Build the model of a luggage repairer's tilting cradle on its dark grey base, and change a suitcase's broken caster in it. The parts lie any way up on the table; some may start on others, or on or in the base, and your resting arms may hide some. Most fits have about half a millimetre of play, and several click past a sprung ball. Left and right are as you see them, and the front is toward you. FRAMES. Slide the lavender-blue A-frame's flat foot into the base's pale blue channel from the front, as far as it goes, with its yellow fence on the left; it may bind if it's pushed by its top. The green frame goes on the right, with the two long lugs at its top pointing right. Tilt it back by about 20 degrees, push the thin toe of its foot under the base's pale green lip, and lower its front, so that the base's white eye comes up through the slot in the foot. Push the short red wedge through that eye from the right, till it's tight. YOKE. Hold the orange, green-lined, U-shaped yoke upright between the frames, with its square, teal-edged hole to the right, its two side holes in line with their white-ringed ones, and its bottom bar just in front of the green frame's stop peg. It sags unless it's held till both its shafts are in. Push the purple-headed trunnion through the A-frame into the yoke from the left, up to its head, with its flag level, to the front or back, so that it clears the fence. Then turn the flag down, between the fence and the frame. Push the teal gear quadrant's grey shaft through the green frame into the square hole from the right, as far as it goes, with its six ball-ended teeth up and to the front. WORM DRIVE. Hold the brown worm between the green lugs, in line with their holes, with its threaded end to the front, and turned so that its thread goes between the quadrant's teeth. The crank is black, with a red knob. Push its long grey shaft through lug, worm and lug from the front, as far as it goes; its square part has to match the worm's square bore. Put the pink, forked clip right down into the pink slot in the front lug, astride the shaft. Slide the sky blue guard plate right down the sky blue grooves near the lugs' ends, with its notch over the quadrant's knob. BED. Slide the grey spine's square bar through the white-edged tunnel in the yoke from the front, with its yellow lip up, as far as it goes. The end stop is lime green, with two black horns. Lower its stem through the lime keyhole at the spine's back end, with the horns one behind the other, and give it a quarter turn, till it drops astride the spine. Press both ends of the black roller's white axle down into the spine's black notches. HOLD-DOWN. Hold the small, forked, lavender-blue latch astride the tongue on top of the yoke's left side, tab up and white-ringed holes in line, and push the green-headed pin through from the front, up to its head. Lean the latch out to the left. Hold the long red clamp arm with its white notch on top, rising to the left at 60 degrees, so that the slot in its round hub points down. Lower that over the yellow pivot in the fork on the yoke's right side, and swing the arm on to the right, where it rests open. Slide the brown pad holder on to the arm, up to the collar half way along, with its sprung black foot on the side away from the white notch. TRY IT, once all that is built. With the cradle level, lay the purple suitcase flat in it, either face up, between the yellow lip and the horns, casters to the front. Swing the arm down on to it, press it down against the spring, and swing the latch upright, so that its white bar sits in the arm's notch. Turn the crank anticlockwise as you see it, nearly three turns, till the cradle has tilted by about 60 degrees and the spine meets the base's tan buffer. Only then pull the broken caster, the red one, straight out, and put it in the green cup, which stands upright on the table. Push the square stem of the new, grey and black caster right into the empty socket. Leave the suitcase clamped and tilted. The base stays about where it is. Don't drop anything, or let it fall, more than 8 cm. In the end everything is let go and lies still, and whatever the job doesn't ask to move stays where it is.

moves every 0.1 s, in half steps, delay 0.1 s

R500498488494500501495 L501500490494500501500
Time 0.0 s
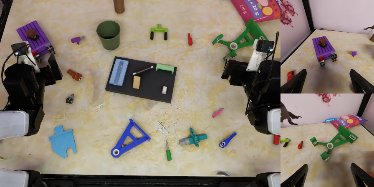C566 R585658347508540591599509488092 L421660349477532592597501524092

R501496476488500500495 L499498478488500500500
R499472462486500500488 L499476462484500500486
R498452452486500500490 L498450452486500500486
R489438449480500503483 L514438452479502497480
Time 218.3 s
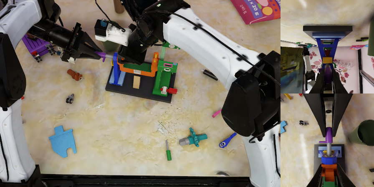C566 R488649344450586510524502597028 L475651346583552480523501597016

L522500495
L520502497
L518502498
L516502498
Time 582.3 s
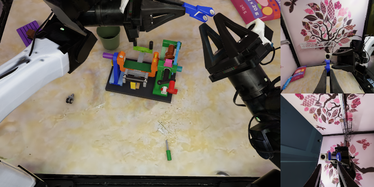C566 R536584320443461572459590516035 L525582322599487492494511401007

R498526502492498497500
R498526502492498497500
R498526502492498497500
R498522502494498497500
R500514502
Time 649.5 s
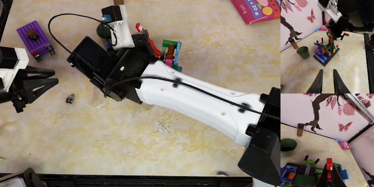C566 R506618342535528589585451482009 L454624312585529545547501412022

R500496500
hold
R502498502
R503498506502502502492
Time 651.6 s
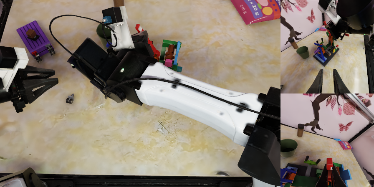C566 R506619343535527590586452481009 L454624312585529545547500412022

R500502500
R500502500
R500502500
R500502500
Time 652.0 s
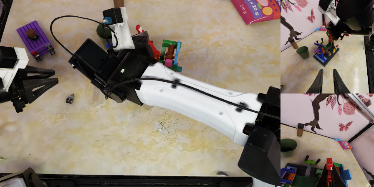C566 R506620343535527589586452481009 L454624312585529545547500412022

R500502500
R500504500
hold
R498504498
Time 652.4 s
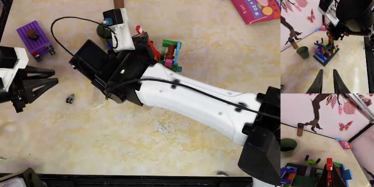C566 R506620343535527590586452481009 L454624312585529545547500412022

R496504497
R496506497
R496510497
R496512497
R496514497
R495514495
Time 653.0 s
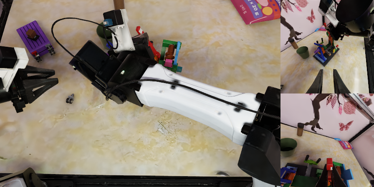C566 R506621343535527590586452481009 L454624312585529545547500412022

R495516495
R495512495
R498512496
R498510496
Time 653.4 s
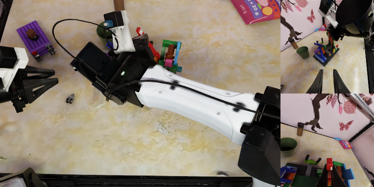C566 R507622343535527590586452481009 L454624312585529545547500412022

R498508496
R496508497
R496508497
R498508496
R498508498
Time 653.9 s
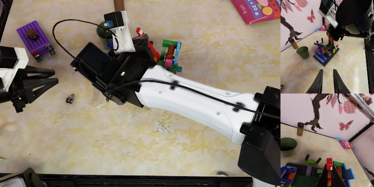C566 R507622343535527590586453480009 L454624312585529545547500412022

R498506498
R498506498
R498506498
R498506498
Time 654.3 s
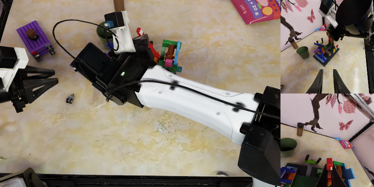C566 R507622343536527589586453480009 L454624312585529545547500412022

R498506498
R498506498
R498504500
hold
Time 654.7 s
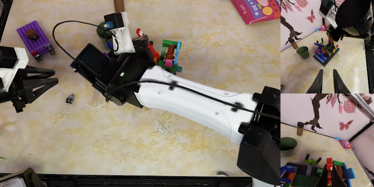C566 R507623342536527589586453480009 L454624312585529545547500412022

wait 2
R504498501502500516492
R508496501506500531492
R516492500510502545492
R518490500509500555492
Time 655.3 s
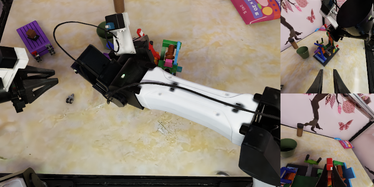C566 R507622342535526590587457478009 L454624312585529545547500412022

R518490500507498558492
R520492501508498560492
R520492501508498560492
R520494501508496560492
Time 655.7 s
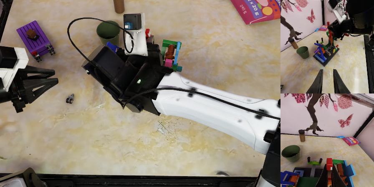C566 R512621340531527591594479474009 L454624312585529545547500412022

R520496501508496560492
R520496501508496560492
R518498502508496560492
R518498502507496558492
